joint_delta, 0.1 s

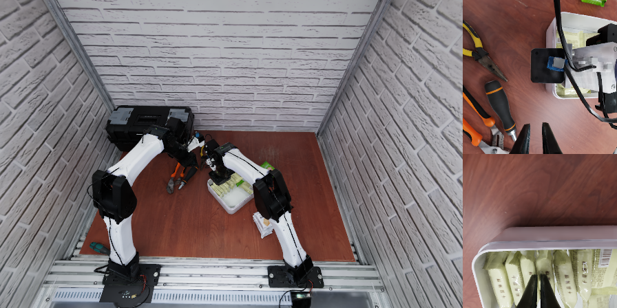R joints 38 130 114 -66 0 -2, 377 -14 63, 10 8 -99, 63 -77 0, 2. L joints -18 116 109 -67 22 25, 408 104 156, 12 -43 -89, -74 -64 21, 16. Camera -114 -57 900, 61 0 -79, 1 -100 1

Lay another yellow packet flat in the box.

R504507497502498498499 L500500500500500500499
